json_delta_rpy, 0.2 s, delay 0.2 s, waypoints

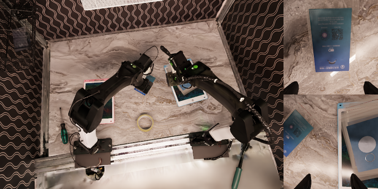R 301 -135 126, 30 13 -94, 18 -98 -8, 55. L 302 37 75, 11 -12 -99, -59 -81 3, 92. Camera -25 36 918, 31 -1 -95, -7 -100 -2

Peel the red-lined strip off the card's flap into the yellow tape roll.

{"right": {"position": {"x": 6.2, "y": -0.1, "z": 12.1}, "rotation": {"roll": 1.3, "pitch": -5.4, "yaw": 5.7}, "grip": 0.54}, "left": {"position": {"x": 3.5, "y": -4.9, "z": -2.5}, "rotation": {"roll": 1.2, "pitch": -1.4, "yaw": 2.2}}}
